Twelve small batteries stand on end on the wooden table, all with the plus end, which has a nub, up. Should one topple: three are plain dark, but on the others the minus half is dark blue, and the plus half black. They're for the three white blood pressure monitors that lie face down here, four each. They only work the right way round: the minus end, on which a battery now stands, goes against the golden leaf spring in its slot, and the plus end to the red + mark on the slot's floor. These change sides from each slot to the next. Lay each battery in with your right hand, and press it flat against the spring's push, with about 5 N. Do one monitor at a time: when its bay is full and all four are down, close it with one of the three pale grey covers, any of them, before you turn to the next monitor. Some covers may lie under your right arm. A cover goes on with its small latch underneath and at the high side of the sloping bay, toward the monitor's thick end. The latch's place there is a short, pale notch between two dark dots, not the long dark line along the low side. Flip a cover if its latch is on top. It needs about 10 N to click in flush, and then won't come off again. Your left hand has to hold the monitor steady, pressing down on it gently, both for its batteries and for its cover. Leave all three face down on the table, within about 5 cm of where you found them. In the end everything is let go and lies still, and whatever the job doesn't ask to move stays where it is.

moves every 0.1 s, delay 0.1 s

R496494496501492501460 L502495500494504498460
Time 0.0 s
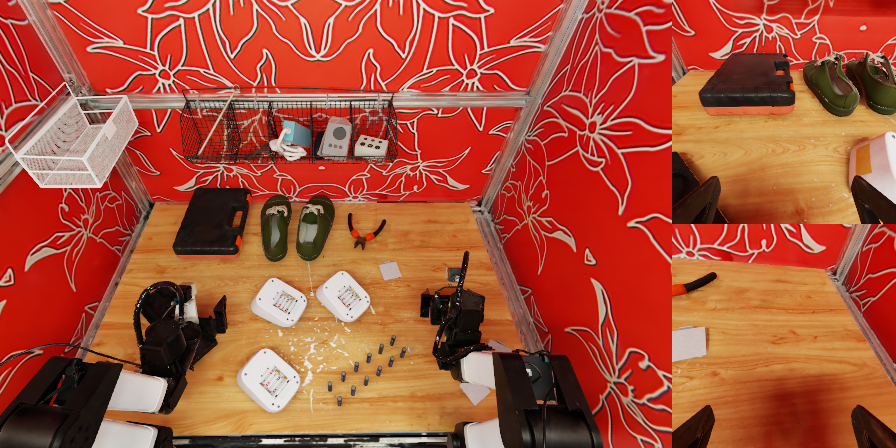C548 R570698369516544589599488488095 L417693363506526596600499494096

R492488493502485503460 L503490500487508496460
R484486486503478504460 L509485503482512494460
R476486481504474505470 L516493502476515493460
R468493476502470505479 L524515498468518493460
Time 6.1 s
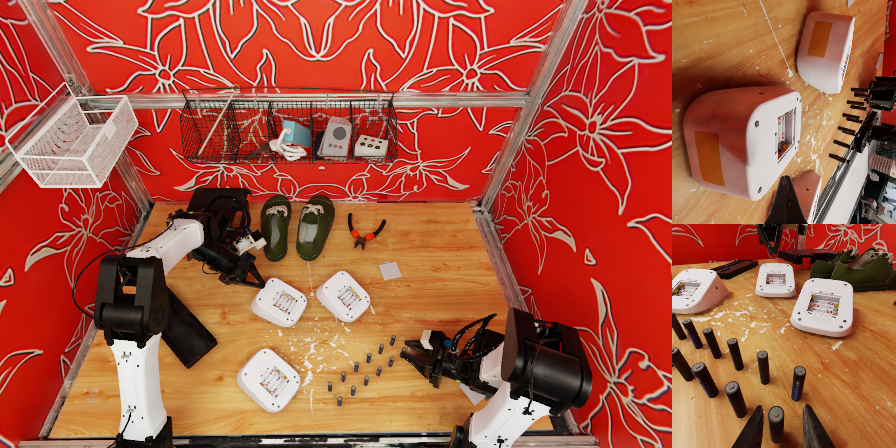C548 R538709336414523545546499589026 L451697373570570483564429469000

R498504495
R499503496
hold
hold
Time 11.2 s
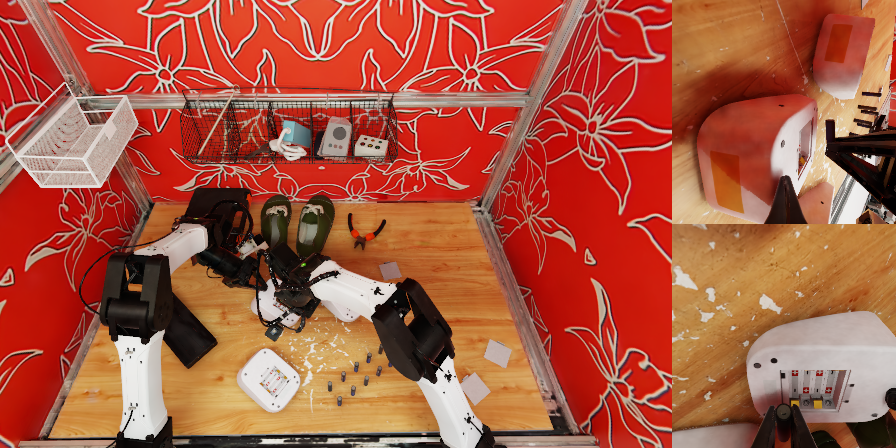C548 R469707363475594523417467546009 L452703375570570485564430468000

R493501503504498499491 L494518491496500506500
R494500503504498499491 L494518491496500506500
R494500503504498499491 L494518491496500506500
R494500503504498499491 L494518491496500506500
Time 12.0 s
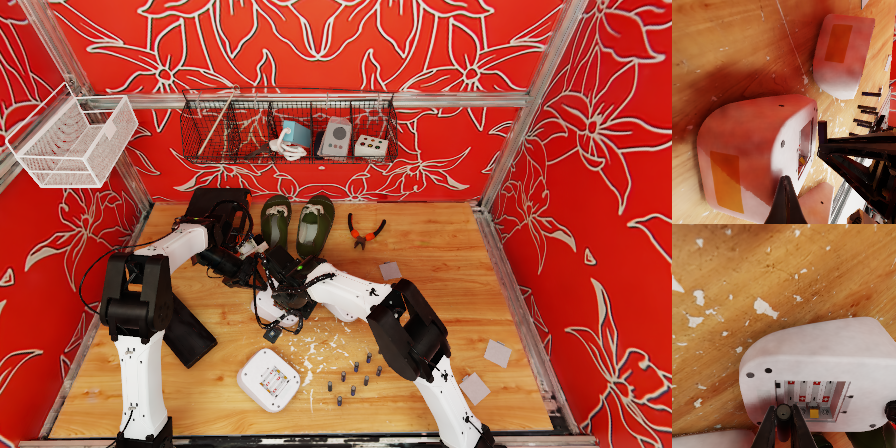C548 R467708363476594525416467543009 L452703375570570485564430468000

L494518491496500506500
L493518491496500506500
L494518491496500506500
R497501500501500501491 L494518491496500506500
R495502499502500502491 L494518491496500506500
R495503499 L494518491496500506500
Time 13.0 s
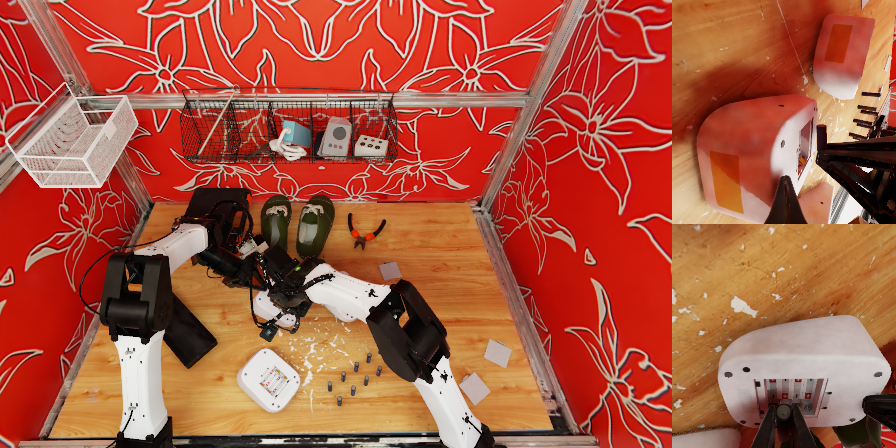C548 R465707365473592528416463541009 L452703375570570485564430468000

R504510496 L493518492496500506500
R504510496 L494518491496501506500
R504510496 L494518491496501506500
R504510496 L494518491496500506500
R504509496 L494518492496500506500
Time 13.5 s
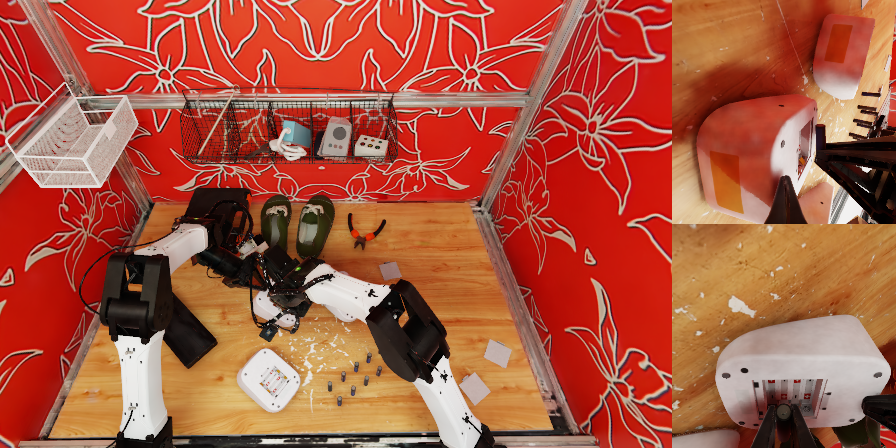C548 R465708365473592528416463541009 L452703375570570485564430468000

R503506497 L494518492496501506500
R501502498 L494518491496501506500
L493518491496500506500
L493518492496500506500
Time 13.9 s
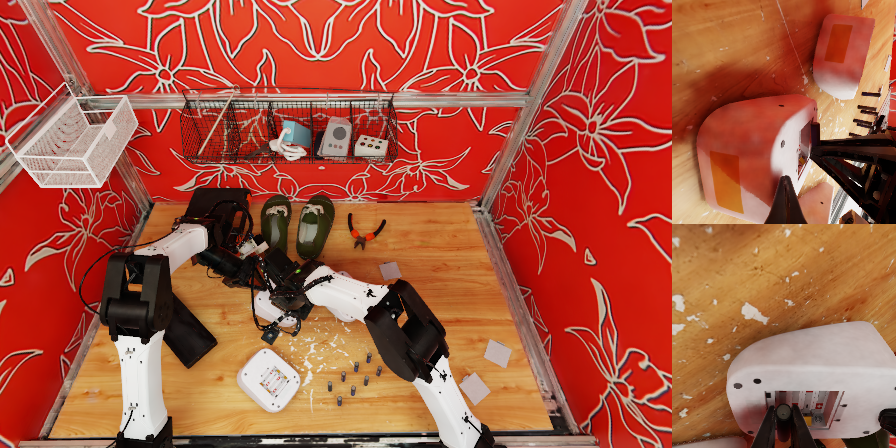C548 R466710364475593527416465541009 L452703375570570485564430468000

L494518491496501506500
L494518491496501506500
R500499500500500500514 L493518491496500506500
R500499500500500500512 L493518491496500506500
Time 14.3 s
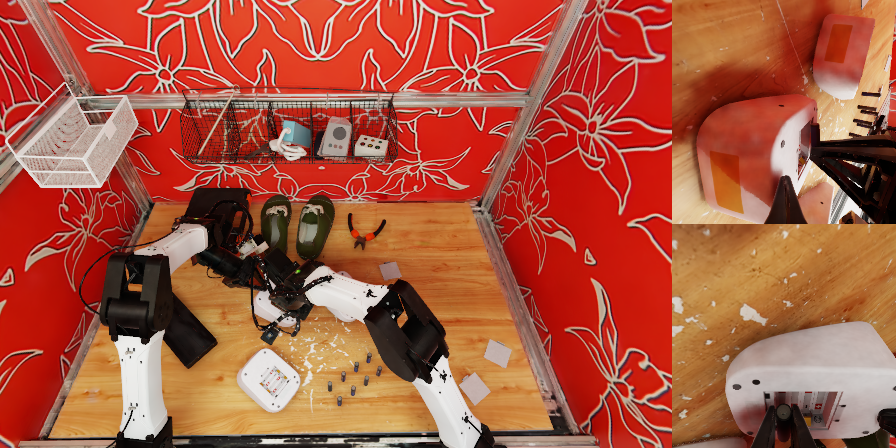C548 R465710364475593527416465542010 L452703375570570485564430468000

R500499500500500500510 L494518491496501506500
L494518492496500506500
L494518491496500506500
L493518491496501506500
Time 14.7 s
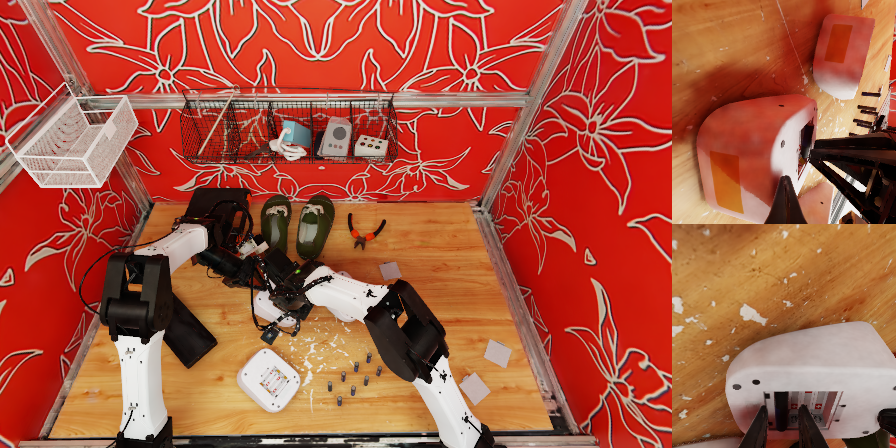C548 R465710364475593527416465542020 L452703375570570485564430468000

R505494505500499501500 L493518491496501506500
R510488509500499503500 L494518492496500506500
R512488512499499503500 L493518491496500506500
R511487513499499503500 L493518491496500506500
R509485514499498504500 L493518491496501506500
R504485509499498504500 L494518492496501506500
R499488506500497503479 L494518491496500506500
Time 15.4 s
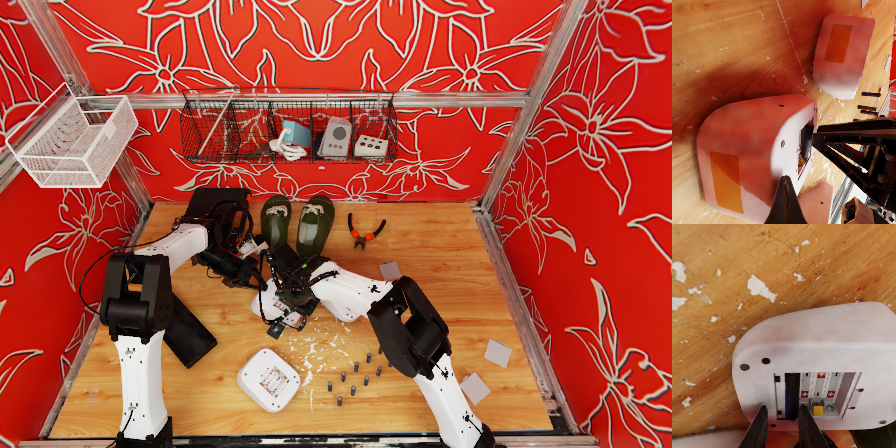C548 R469710367475593526417465543020 L452703375570570485564430468000

R495490505500497503479 L494518491496501506500
R495492504500497503493 L493518492496500506500
R495495504500497502500 L493518491496500506500
R495499504 L494518491496501506500
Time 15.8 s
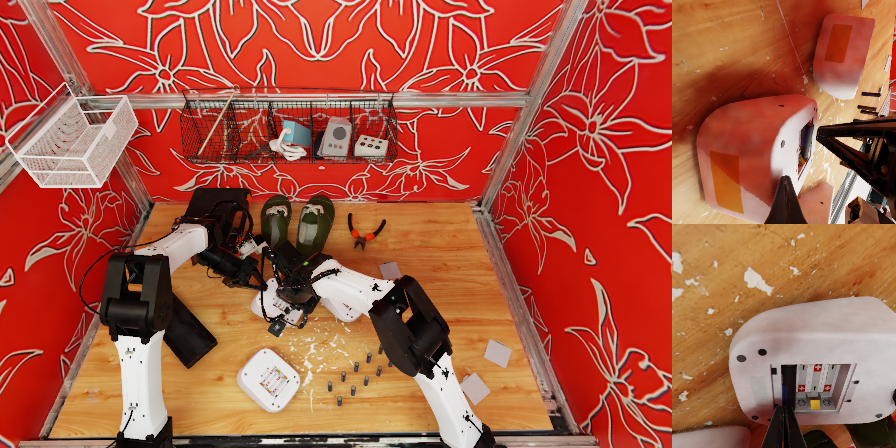C548 R469709368474593526417465543000 L452703375570570485564430468000

R496499504 L493518492496500506500
R497499504 L493518491496500506500
R498497504 L493518491496501506500
R497497504 L494518491496500506500
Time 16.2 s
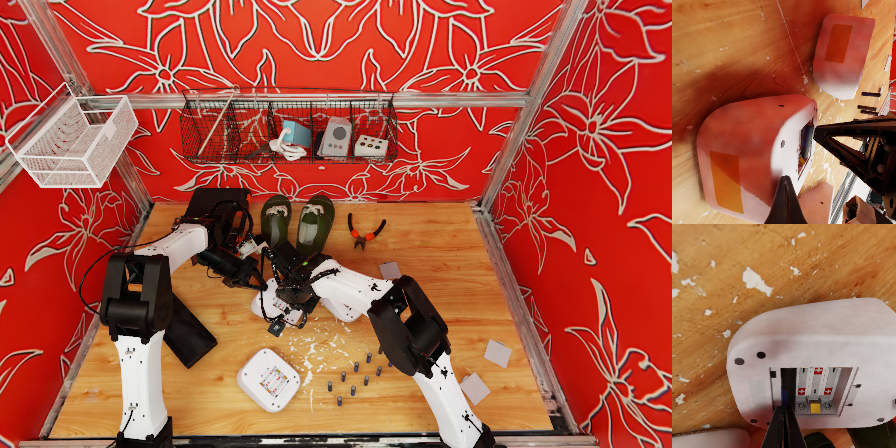C548 R469710368474593526417465543000 L452703375570570485564430468000

R498496504 L493518491496500506500
R498497504 L494518492496500506500
R498497503 L494518491496501506500
R499498502 L493518491496501506500
L494518491496500506500
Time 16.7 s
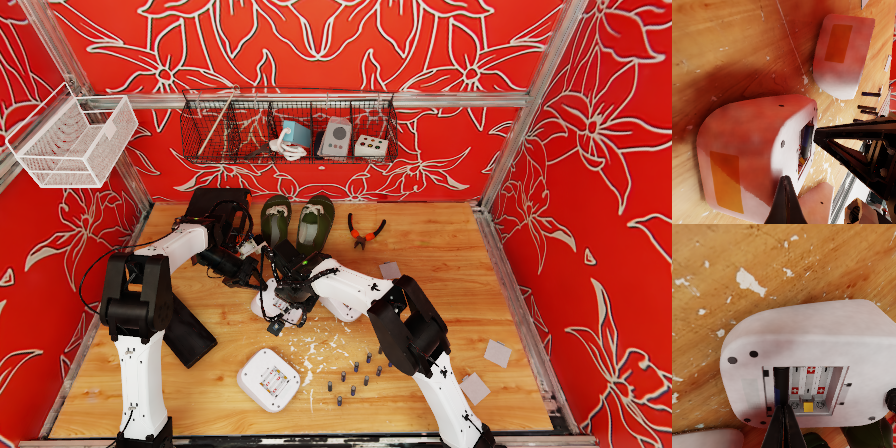C548 R468709368472593525416464541000 L452703375570570485564430468000

L494518492496501506500
L493518491496500506500
L493518492496500506500
L494518491496501506500
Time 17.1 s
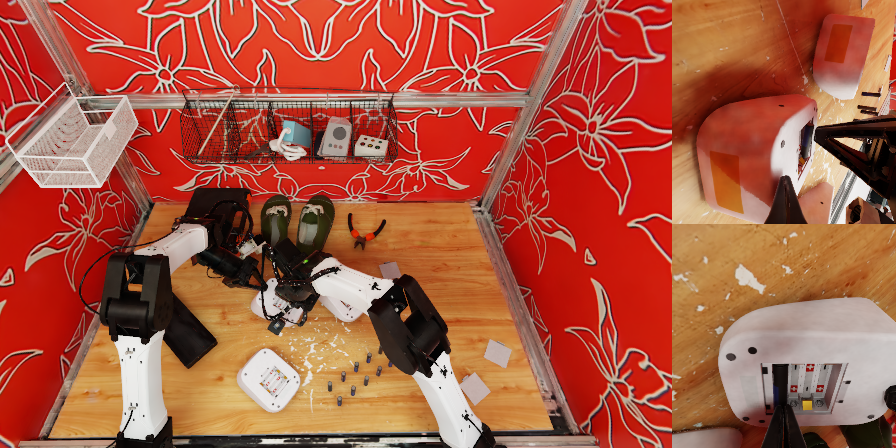C548 R468709369472593525416464541000 L452703375570570485564430468000

L494518491496501506500
R500503501499501500500 L493518492496500506500
R501505503 L493518492496500506500
R502517499497501498500 L494518491496501506500
R504524494495500496500 L493518491496500506500
R504528492494500495500 L493518492496500506500
R506533489493500495500 L493518491496500506500
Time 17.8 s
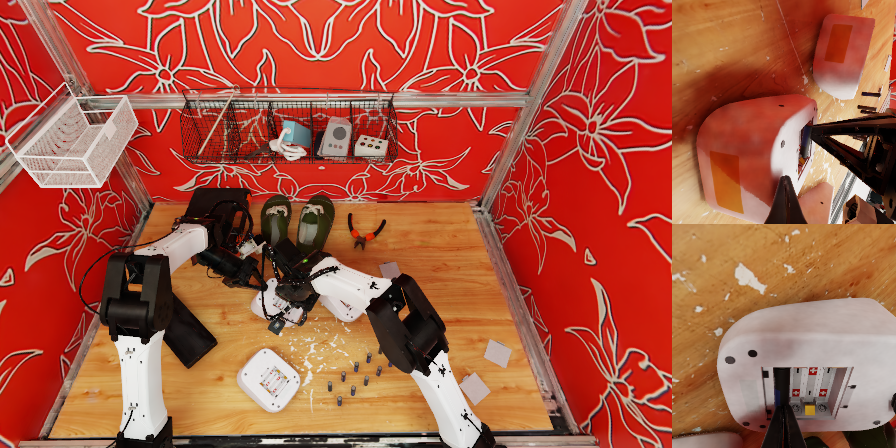C548 R468710369472593524416464541000 L452703375570570485564430468000

R507536486493499494500 L494518491496501506500
R509537485492499494500 L494518491496501506500
R509540483492499493500 L493518491496500506500
R510542483491500493500 L493518491496500506500
R511545482491500492500 L493518491496500506500
R513547482490500492500 L494518491496501506500
R513550480489500491500 L494518491496501506500
R513551480489499491500 L494518491496500506500
R514551480489500491500 L493518492496500506500
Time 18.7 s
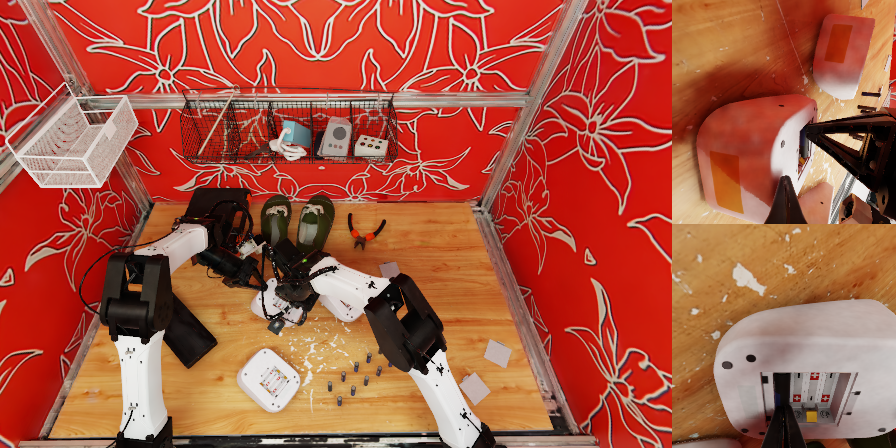C548 R468711369472593523416465542000 L452703375570570485564430468000

R514551480490500491500 L493518492496500506500
R513551480490499491500 L493518491496501506500
R513551480490499491500 L494518491496501506500
R513551480490500491500 L494518491496501506500
R513551480490500491500 L493518491496500506500
R514551480490500491500 L493518491496500506500
R514551480490499491500 L494518491496501506500
R510537485492500493500 L493518491496501506500
R507524490495500495500 L493518492496500506500
R504510494497500498500 L494518491496500506500
R501498499500500500500 L493518491496501506500
R501493498 L493518491496500506500
R502490497 L494518492496501506500
R507484494496504505526 L494518491496501506500
R512478492492509512526 L493518491496500506500
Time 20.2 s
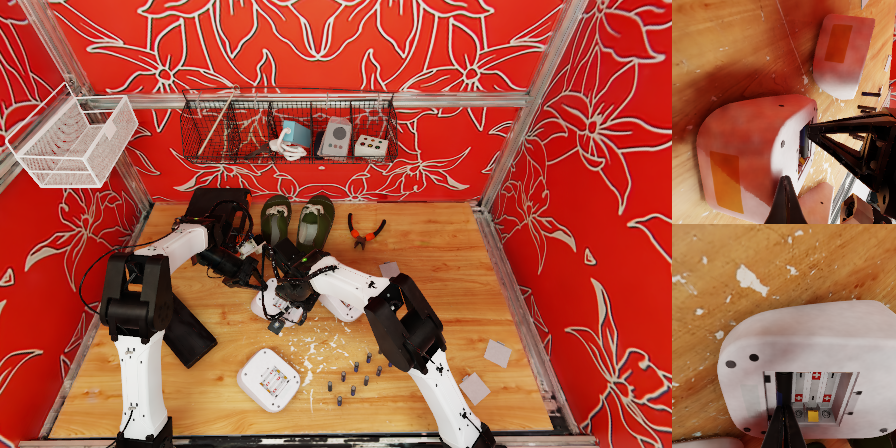C548 R468711369473594521416466542003 L452703375570570485564430468000

R521475488489513517518 L493518491496500506500
R534475484486516519500 L493518492496500506500
R533475484487517522500 L493518492496500506500
R526474485489517524500 L493518492496500506500
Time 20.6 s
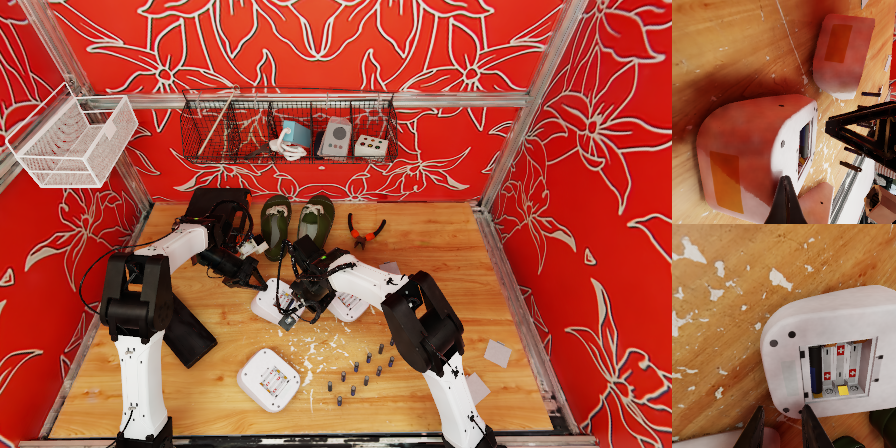C548 R477709365464592514426463556025 L452703375570570485564430468000

R522475485490516525500 L493517492496501506500
R521476485490515526500 L493517492496501506500
R522477486490515526500 L493517492496501506500
R523477486490516526500 L493517492497501506500
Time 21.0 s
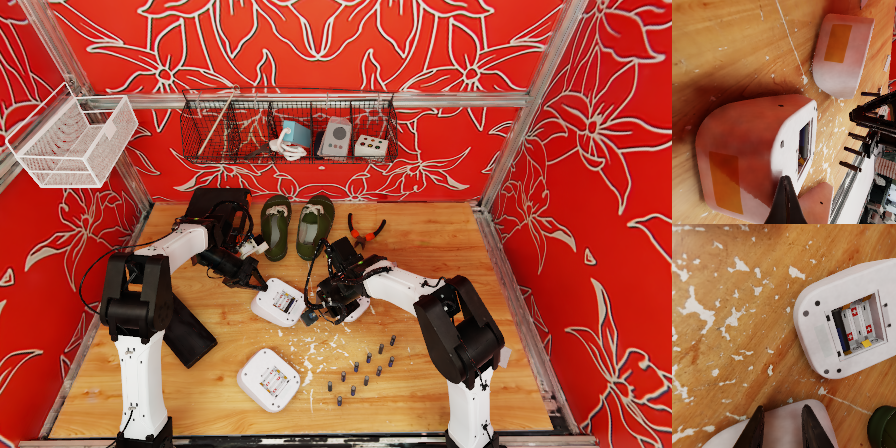C548 R489707360449586510445459573025 L452703375570570485563430468000

R522477486490516526500 L493517492496501506500
R522477486490515526500 L493517492496501506500
R522478486490515526500 L493517492497500506500
R523479486490514525500 L493517492496501506500
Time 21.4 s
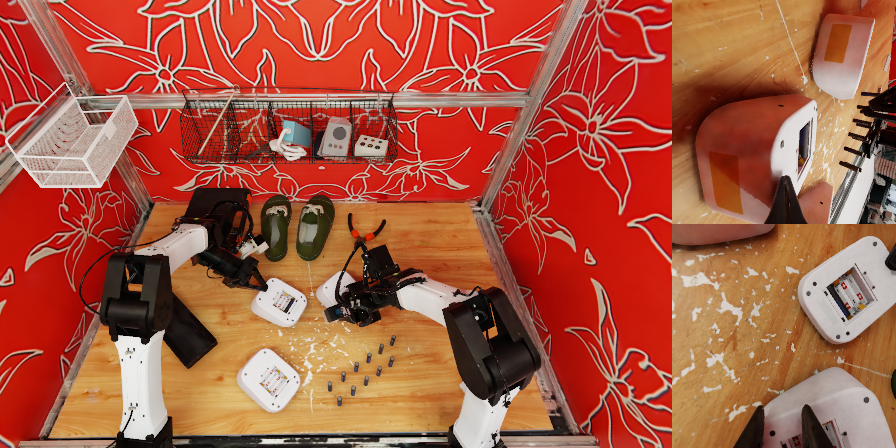C548 R500704356435575510468461586025 L452703375570570485563429468000

R524479484490514525500 L493517492496501506500
R524479484490514525500 L493517493497501507500
R525480483490514525500 L493517493497501507500
R525481484490513525500 L493517493497501507500
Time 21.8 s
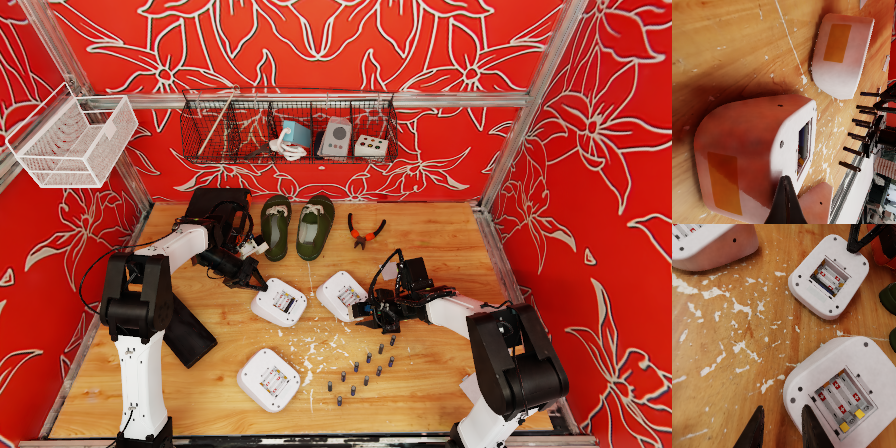C548 R511703352423562515492468594025 L452703375570569484563429469000

R526481484490513525500 L492517492497501507500
R526482483491512525500 L492517493497500507500
R527482481491512525500 L492517493497500507500
R525483482491511524500 L492517493497501507500
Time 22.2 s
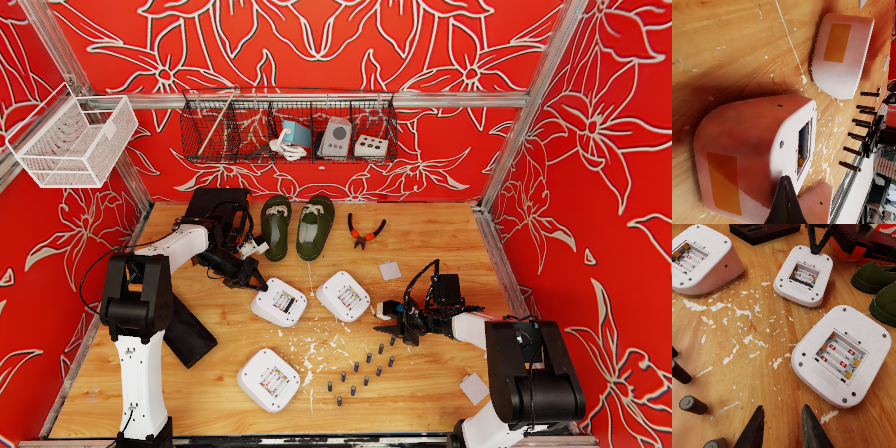C548 R522701349415547523516481597025 L452703375570569484563429469000

R515484485494507518500 L492517493497501507500
R511486486494506517500 L492517493497501507500
R510489486494506517500 L492517493497501507500
R510492486494506516500 L492517493497501507500
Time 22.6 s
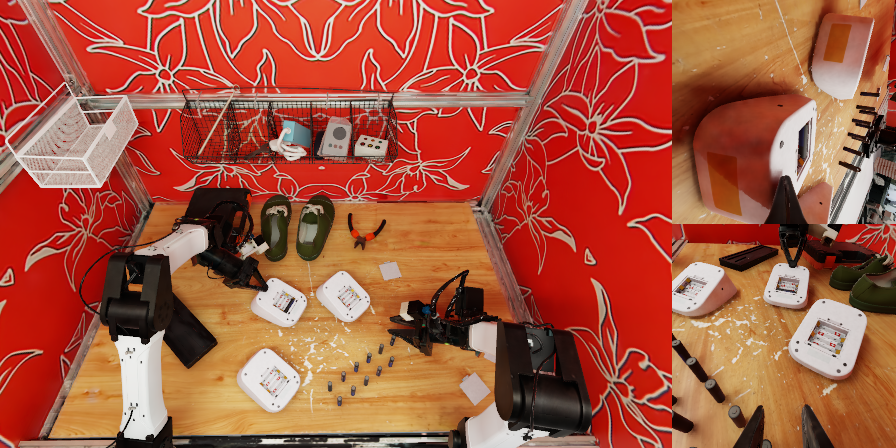C548 R530699346411536529528491596025 L452703375570569484563429469000

R506497489496504512500 L492517493497501507500
R499501492498501508500 L492517493497501507500
R496505492499499506500 L492517493497501507500
R496506493500499504500 L492517493497501507500
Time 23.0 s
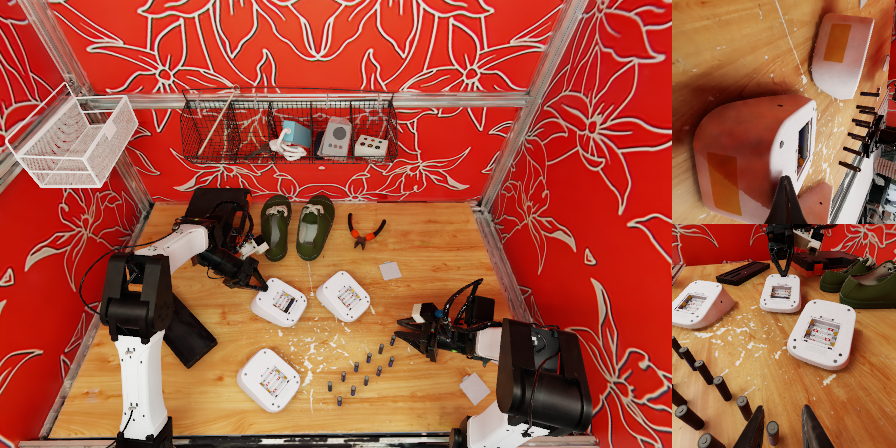C548 R533700345410528534535500594025 L452703375570569484563429469000

R496504494500499503500 L492517493497501507500
R496504494500499503500 L492517493497501507500
R497505494500499503500 L492517493497501507500
R497505493499499503500 L492517493497501507500
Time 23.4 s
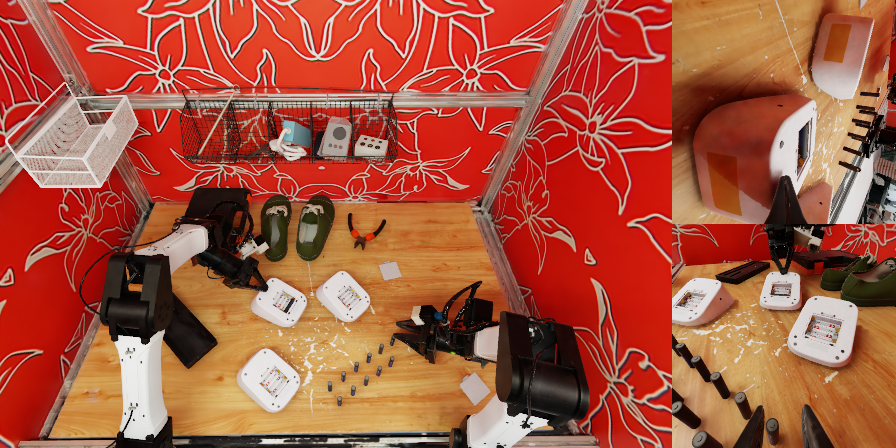C548 R533702345410527534535500594025 L452703375570569484563429469000

R496502493500499503500 L492517493497501507500
R496499493 L492517493497501507500
R496498493 L492517493497501507500
R496498493 L492517493497501507500
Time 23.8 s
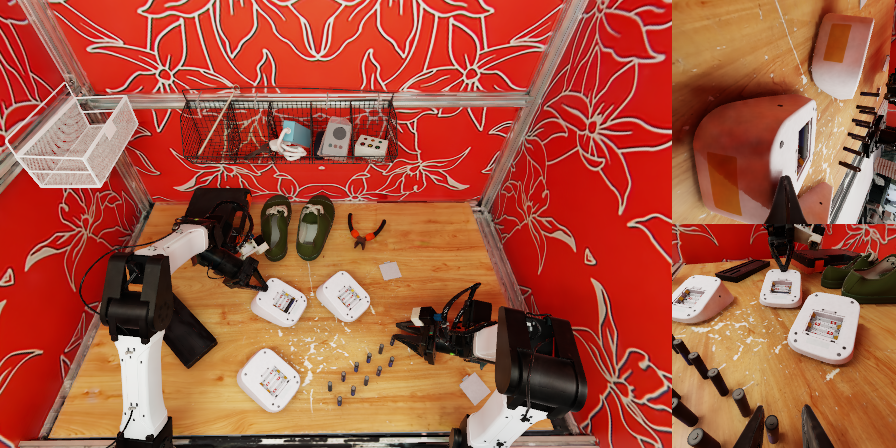C548 R533703345410527534535499594025 L452703375570569484563429469000

R496498492499499503500 L492517493497501507500
R497498493 L492517493497501507500
R499497497 L492517493497501507500
R499497499 L492517493497501507500
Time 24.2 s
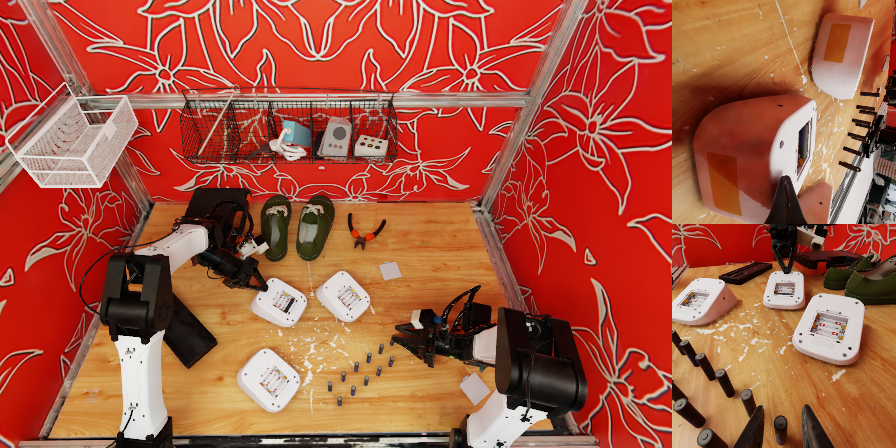C548 R533703343409525533535501594025 L452703375570569484563429469000

R499498500 L492517493497501507500
R500498500 L492517493497501507500
L492517493497501507500
L492517493497501507500
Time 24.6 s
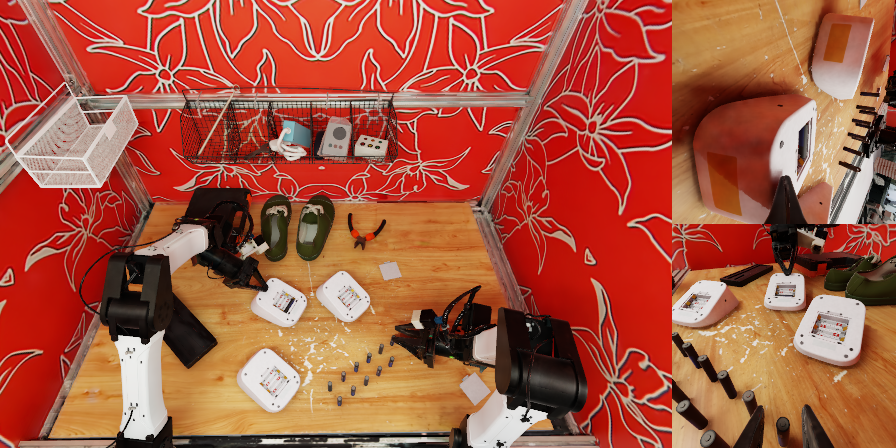C548 R533703343409525533535502594025 L452703375570569484563429469000

L492517493497501507500
L492517493497501507500
L492517493497501507500
R499506500 L492517493497501507500
R499511500 L492517493497501507500
R499513499 L492517493497501507500
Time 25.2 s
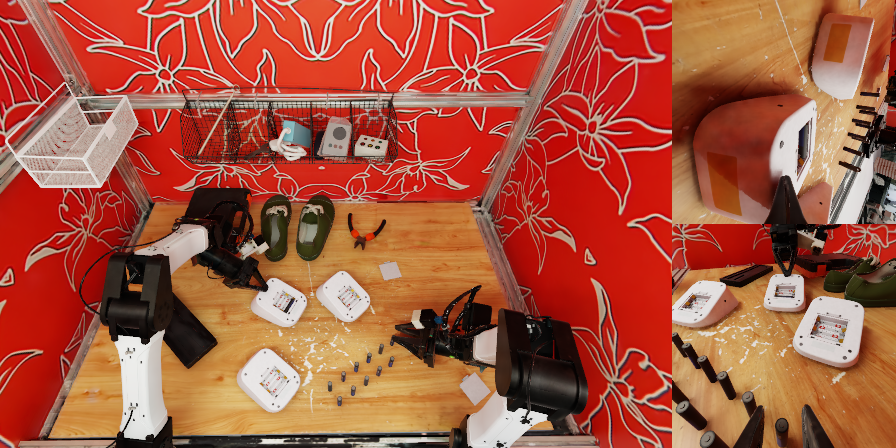C548 R533703343409524534535500594025 L452703375570569484563429469000

R499515499 L492517493497501507500
R499514500 L492517493497501507500
R500513501 L492517493497501507500
R499512500 L492517493497501507500
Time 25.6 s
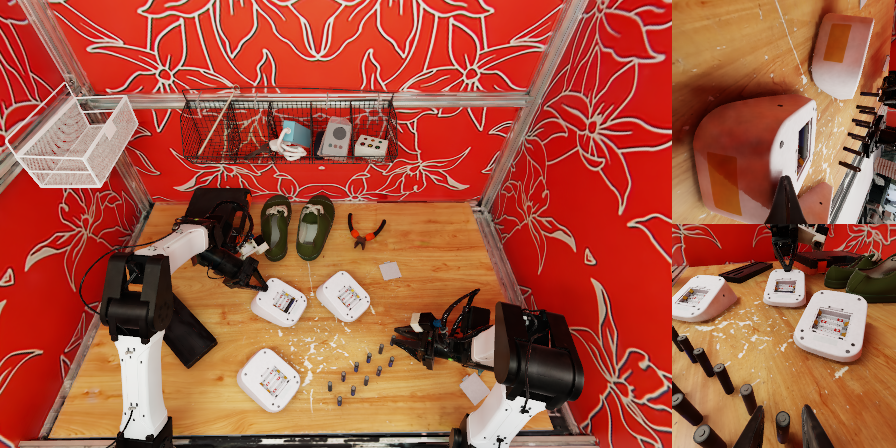C548 R532706343409524534535500594025 L452703375570569484563429469000

R499511500 L492517493497501507500
R499511500 L492517493497501507500
R499510500 L492517493497501507500
R499507499 L492517493497501507500
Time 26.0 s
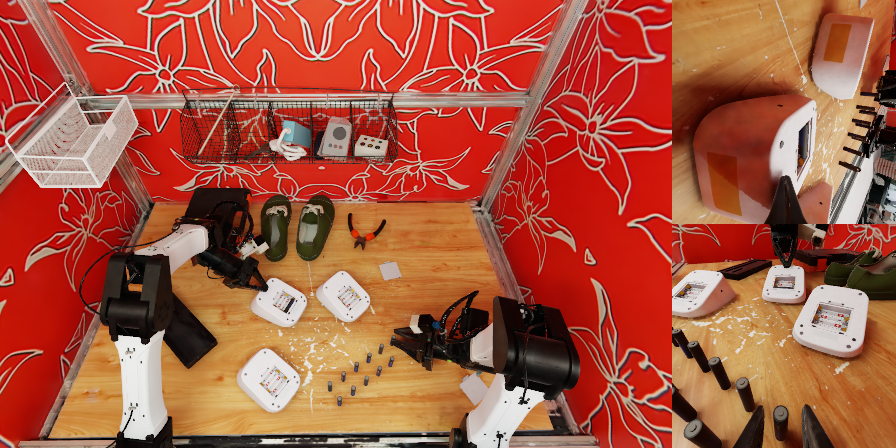C548 R533708343409524534535500594025 L452703375570569484563429469000

R499505499 L492517493497501507500
R499505498 L492517493497501507500
R499505498 L492517493497501507500
R499505498 L492517493497501507500
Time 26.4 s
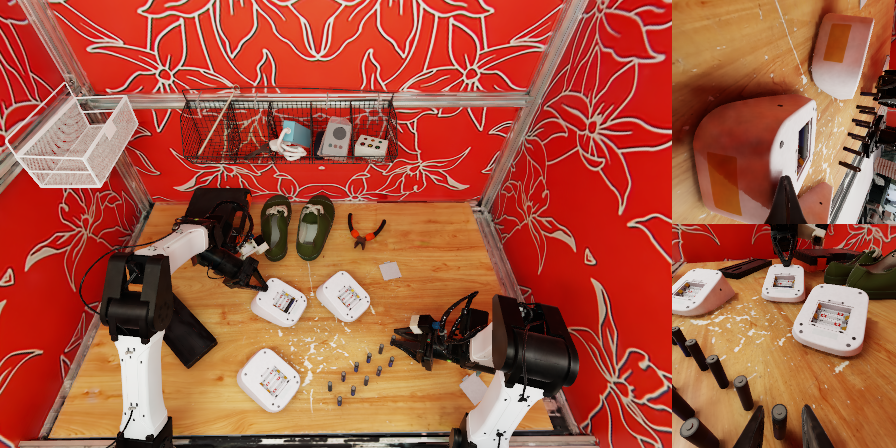C548 R533709343409524534535499594025 L452703375570569484563429469000

R499504498 L492517493497501507500
R499503499 L492517493497501507500
L492517493497501507500
L492517493497501507500
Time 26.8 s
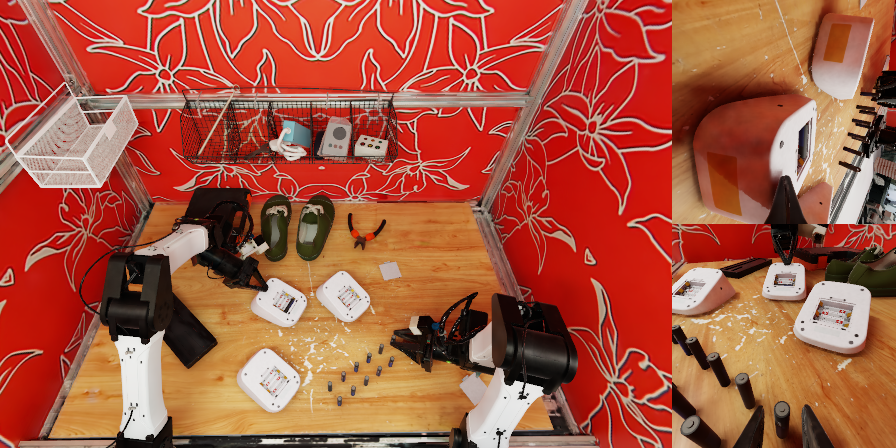C548 R533710343409524534535500594025 L452703375570569484563429469000

L492517493497501507500
L492517493497501507500
R500501500500500500475 L492517493497501507500
R500501500500500500475 L492517493497501507500
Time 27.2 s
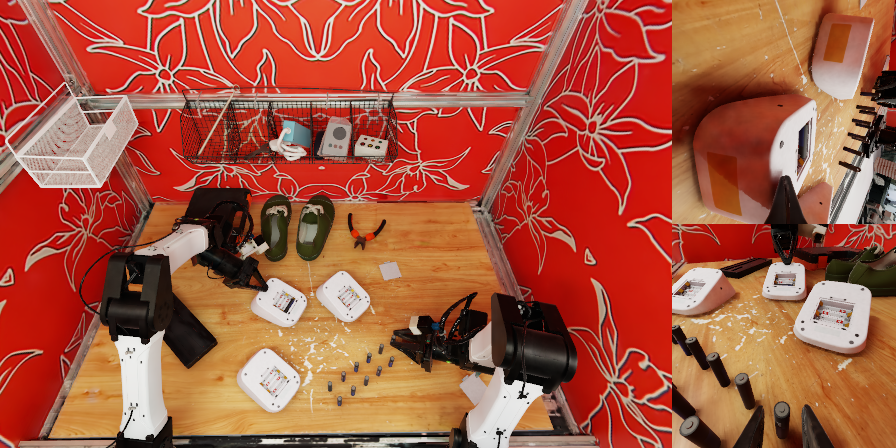C548 R532710343409524534535501594017 L452703375570569484563429469000

R500500500500500500490 L492517493497501507500
R500500500500500499491 L492517493497501507500
R500500500500500499491 L492517493497501507500
R500500500500500499491 L492517493497501507500
R500491500 L492517493497501507500
R500481500 L492517493497501507500
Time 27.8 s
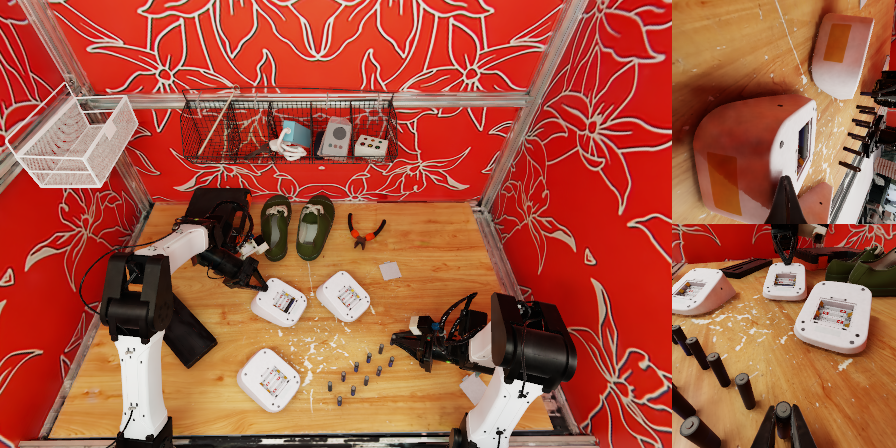C548 R532710343409524533535501594009 L452703375570569484563429469000

R498474502494505498491 L492517493497501507500
R496472505488509496491 L492517493497501507500
R488478507481513496491 L492517493497501507500
R482484511476516496491 L492517493497501507500
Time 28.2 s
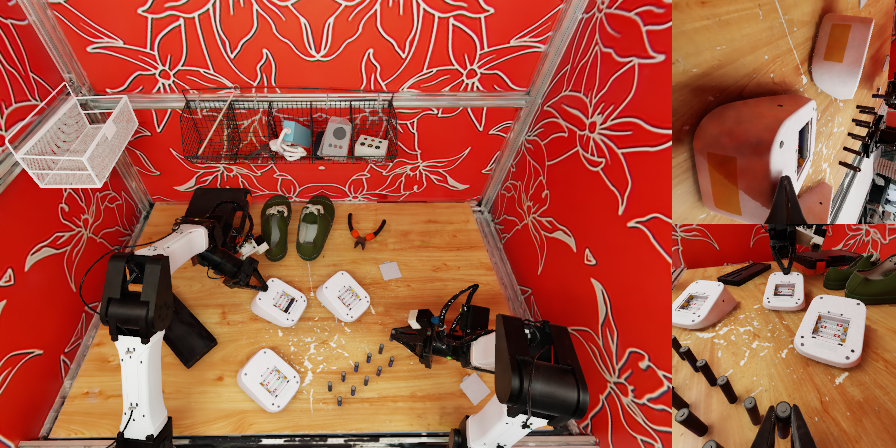C548 R530702343410527535537503593009 L452703375570569484563429469000

R478491514473518496491 L492517493497501507500
R479493520474521495491 L492517493497501507500
R480495525475523495491 L492517493497501507500
R480493529477524494491 L492517493497501507500
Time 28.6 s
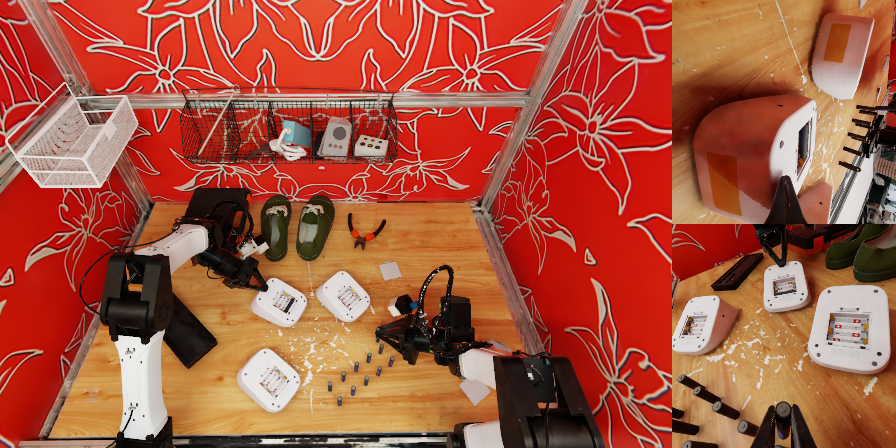C548 R521699343415540534546525586009 L452703375570569484563429469000

R480492532479524494491 L492517493497501507500
R480492531480524494491 L492517493497501507500
R480493530480524494491 L492517493497501507500
R479497528480524494491 L492517493497501507500
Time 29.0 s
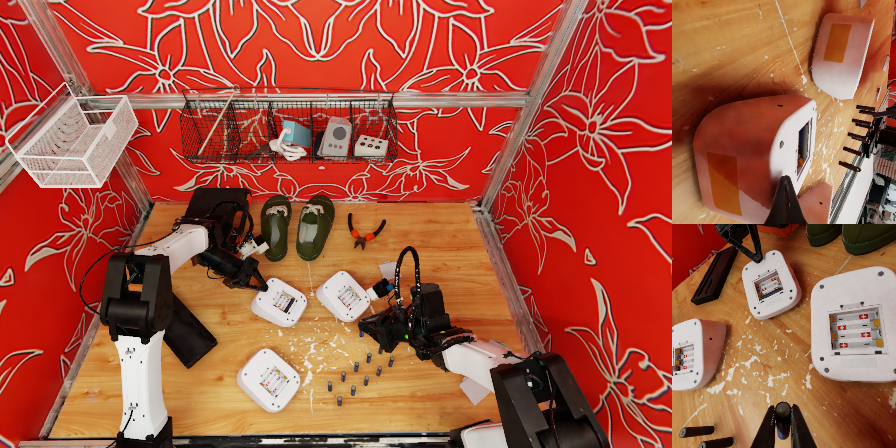C548 R511698347423554535559539570009 L452703375570569484563429469000

R479499527479524494491 L492517493497501507500
R479500525479523494491 L492517493497501507500
R478499526480523494491 L492517493497501507500
R478498525480522494491 L492517493497501507500
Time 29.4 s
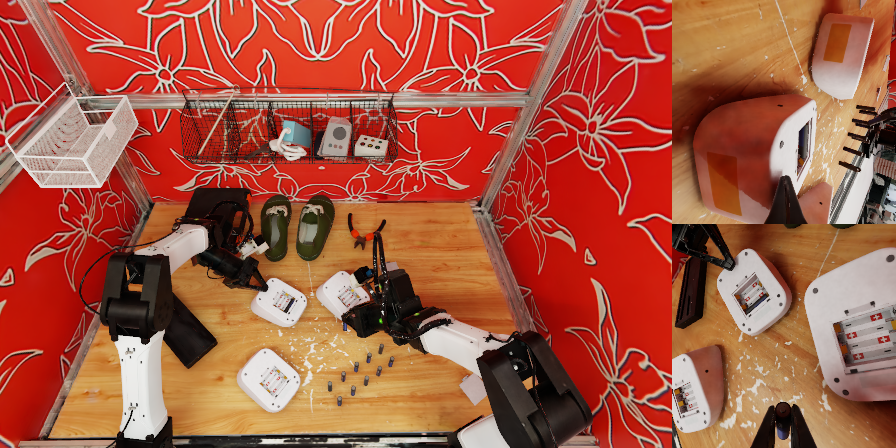C548 R501699352433566533572549549009 L452703375570569484563429469000

R477499523480522494491 L492517493497501507500
R477499522480521494491 L492517493497501507500
R477499521480521494491 L492517493497501507500
R477500520480520494491 L492517493497501507500
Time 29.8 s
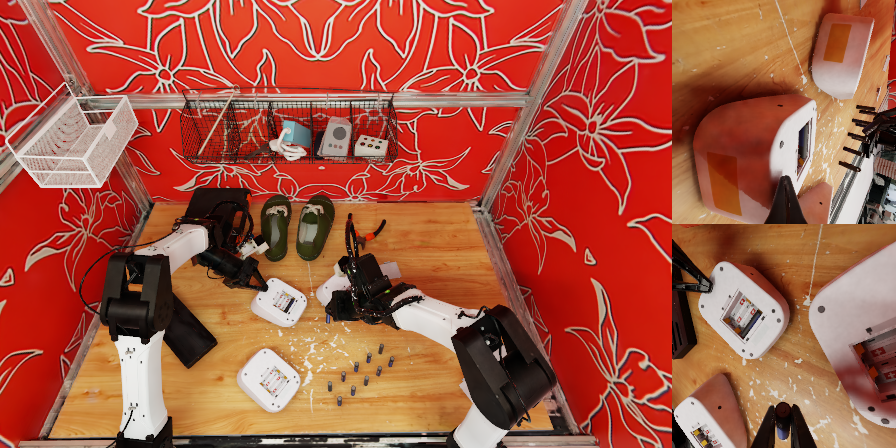C548 R491700358442577527581553525009 L452703375570569484563429469000

R477500518480520494491 L492517493497501507500
R476501517480520493491 L492517493497501507500
R476501516479519493491 L492517493497501507500
R476501515479519493491 L492517493497501507500
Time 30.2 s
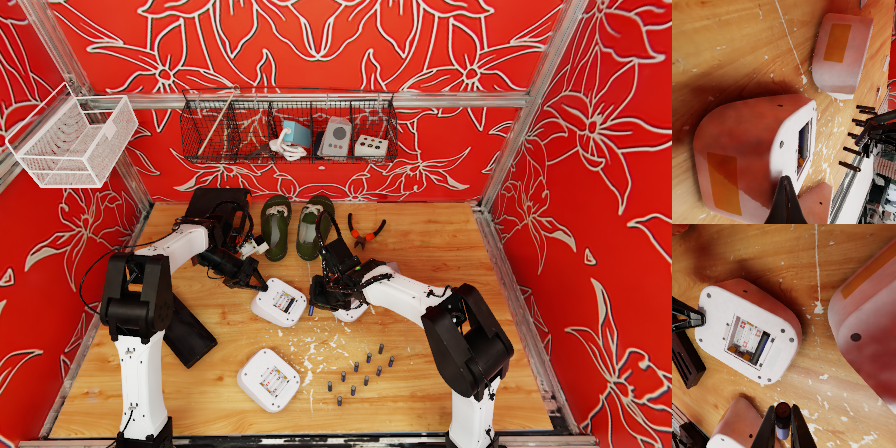C548 R481700363449584518586552500009 L452703375570569484563429469000

R478503514479519493491 L492517493497501507500
R480504511479518493491 L492517493497501507500
R488503507484514494491 L492517493497501507500
R491504504484513494491 L492517493497501507500
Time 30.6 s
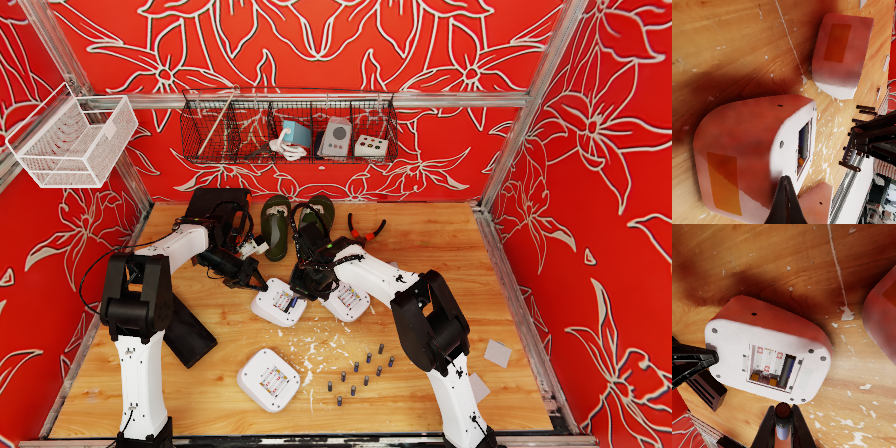C548 R472701368455589508586545477009 L452703375570569484563429469000

R492504503484512494491 L492517493497501507500
R490503505486511495491 L492517493497501507500
R493507502490507496491 L492517493497501507500
R499510497493505497491 L492517493497501507500
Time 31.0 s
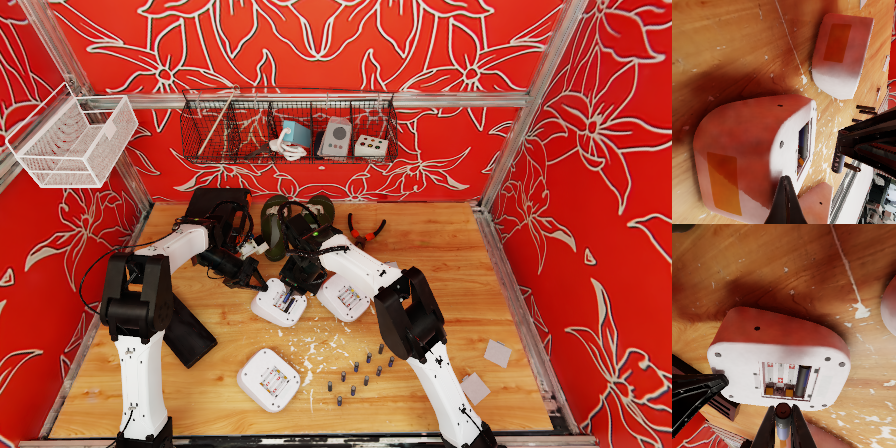C548 R468702370459591501585539463009 L452703375570569484563429469000

R500509499497503498491 L492517493497501507500
R498508503 L492517493497501507500
R497510504 L492517493497501507500
R497512505 L492517493497501507500
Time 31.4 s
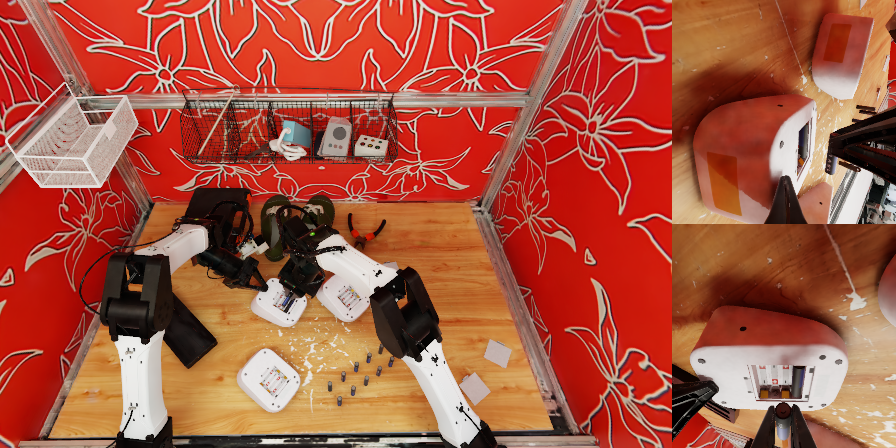C548 R467704369461592496584534458009 L452703375570569484563429469000

R497512506 L492517493497501507500
R497509506 L492517493497501507500
R498507505 L492517493497501507500
R498504505 L492517493497501507500
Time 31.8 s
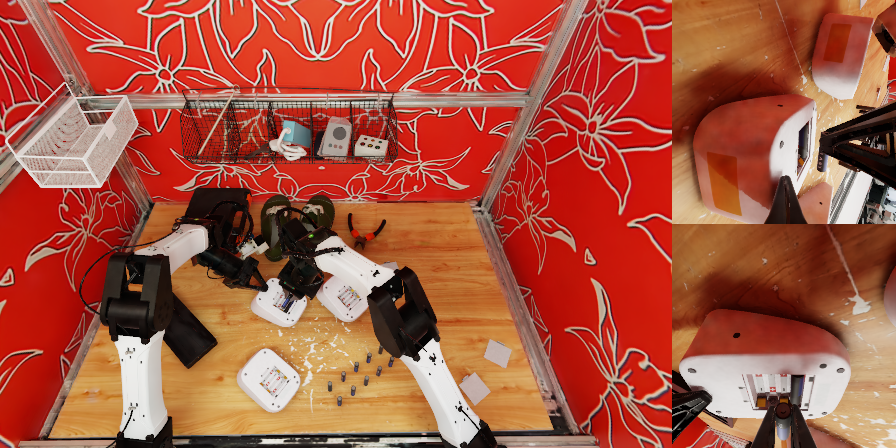C548 R467706369461592496584533457009 L452703375570569484563429469000

R498504505 L492517493497501507500
R499504505 L492517493497501507500
R499504505 L492517493497501507500
R499504504 L492517493497501507500
R500503503 L492517493497501507500
